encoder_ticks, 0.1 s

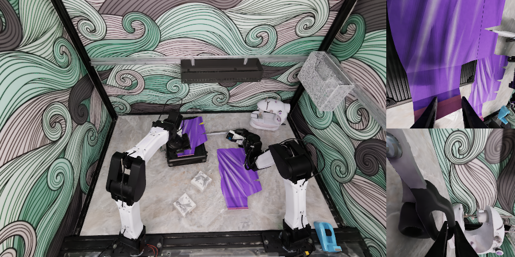R joints 13 127 54 60 15 -72, 534 -222 69, 98 -4 -20, 19 -26 95, 10. L joints -20 110 90 -52 18 -33, 388 104 118, 18 -39 -90, 12 -90 41, 36. Camera -116 75 884, 64 -1 -77, -2 -100 -1
2201,3488,2661,2728,2222,1231,10,1816,3299,3067,1462,2249,1676,36

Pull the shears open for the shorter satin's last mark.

2163,3446,2661,2692,2182,1192,0,1820,3323,3170,1356,2256,1692,36
